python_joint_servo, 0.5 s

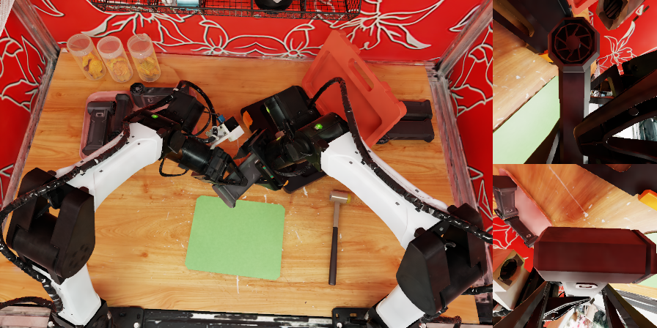R joints 33 101 83 -48 -26 75, 308 -20 147, 6 57 -82, -59 -64 -49, 71. L joints -26 111 80 -48 59 -4, 285 2 131, -28 -82 -50, -33 -40 85, 31. Camera -2 -4 852, 41 -1 -91, 0 -100 2
right.servo_j([0.579, 1.765, 1.456, -0.845, -0.460, 1.317])
right.gripper.move(0.071)
left.servo_j([-0.457, 1.938, 1.404, -0.836, 1.029, -0.065])
left.gripper.move(0.031)

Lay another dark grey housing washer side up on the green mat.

right.servo_j([0.583, 1.774, 1.423, -0.817, -0.436, 1.330])
right.gripper.move(0.072)
left.gripper.move(0.000)
